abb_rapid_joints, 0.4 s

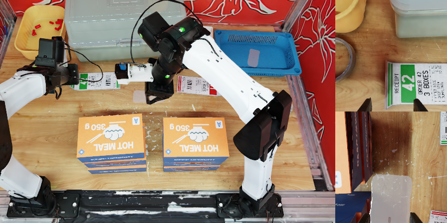R joints 42 111 116 -83 -16 -48, 265 1 209, -3 34 -94, 100 4 -1, 38. L joints -6 93 56 -14 -6 -8, 414 282 86, 61 6 -79, 9 -100 0, 42. Camera -128 -16 852, 47 -4 -88, -1 -100 5
T_ROB_R: MoveAbsJ [42.5,110.9,115.6,-82.6,-16.0,-48.4], vmax, fine, tool0;
T_ROB_R: g_MoveTo 37.6;
T_ROB_L: MoveAbsJ [-5.6,93.3,55.7,-14.4,-6.2,-8.4], vmax, fine, tool0;
T_ROB_L: g_MoveTo 41.8;

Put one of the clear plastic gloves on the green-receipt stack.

T_ROB_R: MoveAbsJ [54.7,107.9,114.3,-79.5,-11.9,-31.0], vmax, fine, tool0;
T_ROB_R: g_MoveTo 27.2;
T_ROB_L: g_MoveTo 40.6;
